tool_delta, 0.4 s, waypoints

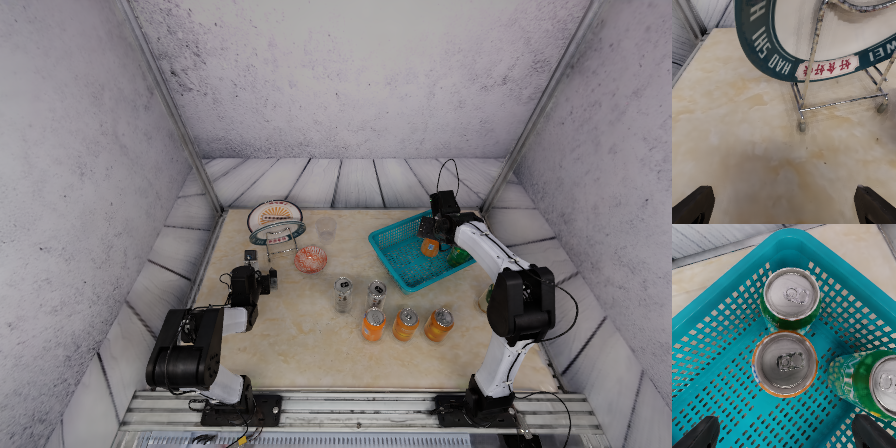R 339 734 607, 21 80 56, 93 0 -36, 81. L -270 816 510, -9 48 87, 100 6 7, 88. Camera 898, 0 75 66, 100 1 0

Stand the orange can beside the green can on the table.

R527501510501502501501 L500500500500500500500
